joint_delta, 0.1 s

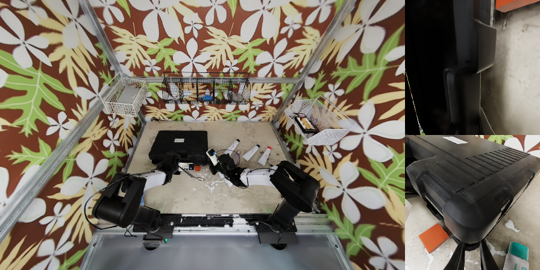R joints 45 103 41 32 2 1, 321 23 78, 62 61 -50, 70 -71 0, 17. L joints -15 88 27 14 0 79, 333 211 32, 65 -19 -74, -75 2 -66, 18. Camera -45 63 797, 63 0 -78, 0 -100 0

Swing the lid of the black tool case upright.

R487542474751495492498 L497496497491502506482
